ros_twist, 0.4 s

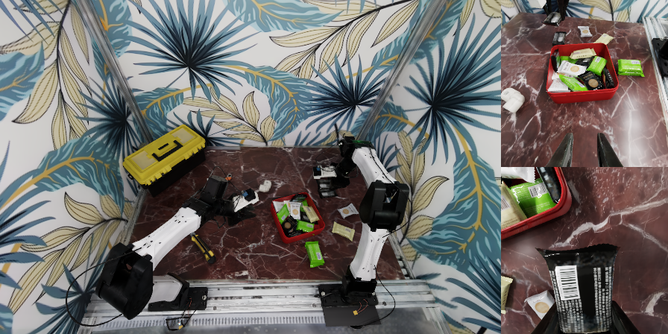R 414 -318 110, 3 14 -99, 100 -8 2, 43. L 251 42 173, 12 -83 -55, -99 -16 2, 22. Camera -109 70 895, 62 -3 -78, -2 -100 2

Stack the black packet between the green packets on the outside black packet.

right_twist: {linear: {x: 0.041, y: -0.061, z: -0.076}, angular: {x: 0.00, y: 0.01, z: 0.31}}
right_gripper: {position: 0.041}
left_twist: {linear: {x: 0.000, y: 0.000, z: 0.000}, angular: {x: 0.00, y: 0.00, z: 0.00}}
left_gripper: {position: 0.022}
